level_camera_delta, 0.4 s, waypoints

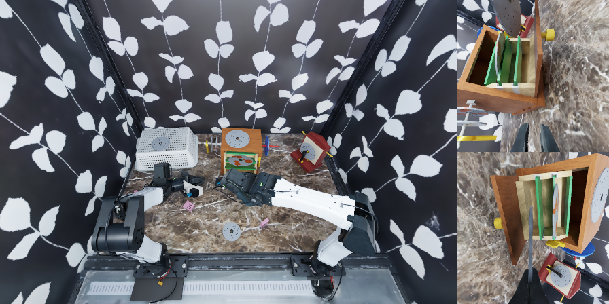R 77 645 388, 1 70 71, 14 -71 69, 3. L -112 732 440, 86 33 39, -4 80 -59, 13. Camera 856, 1 77 64, 100 -1 0

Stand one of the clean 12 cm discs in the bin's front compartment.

R485504503502494490497 L500500500500500500499
